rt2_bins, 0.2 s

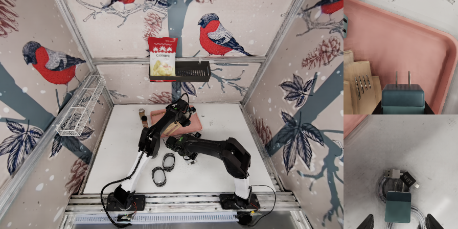R 272 -75 74, 42 -40 -82, -66 -75 2, 56. L 498 -58 58, 27 -45 -85, -85 -53 1, 39. Camera -122 56 887, 65 0 -76, -1 -100 -1

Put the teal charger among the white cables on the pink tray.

0 133 129 114 130 128 120 99 128 121 119 127 127 127 162
